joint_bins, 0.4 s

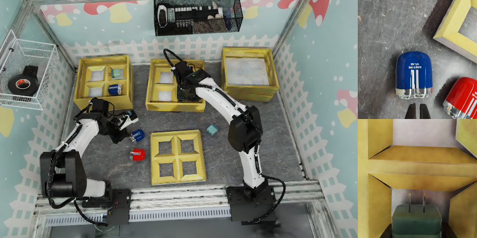R joints 35 123 114 -62 10 34, 421 -49 143, 35 3 -93, -3 -100 -5, 40. L joints -1 83 50 -46 26 54, 267 226 80, 15 -44 -88, -85 -52 11, 2. Camera -121 2 979, 45 -1 -89, -2 -100 0

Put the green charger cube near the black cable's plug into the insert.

128 128 128 128 128 128 82 128 128 127 128 129 128 4
